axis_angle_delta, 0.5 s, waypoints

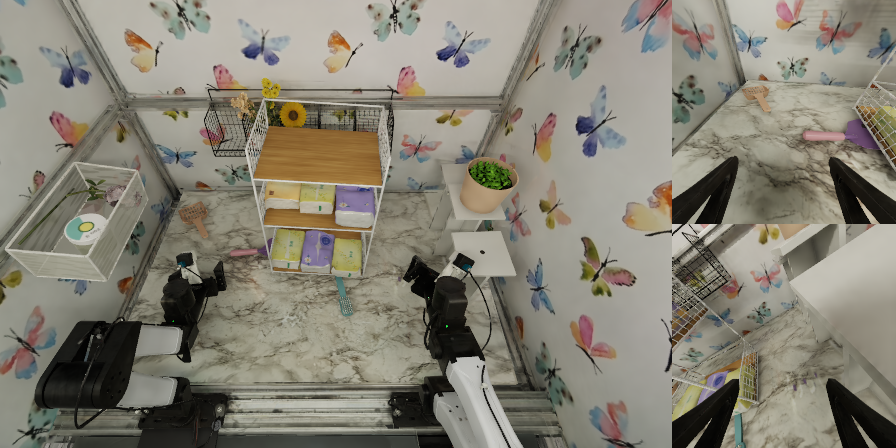R 296 -316 189, 94 -10 -32, -25 -86 -45, 89. L 353 320 101, 96 10 -27, 11 -99 3, 89. Camera -115 -61 889, 62 -1 -78, -1 -100 1

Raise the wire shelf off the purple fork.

right position: 0.2 4.1 1.7; gripper: 5.2
left position: 2.1 -1.8 -0.4; rotation: 0.11 0.12 -0.99 7.8; gripper: 5.2
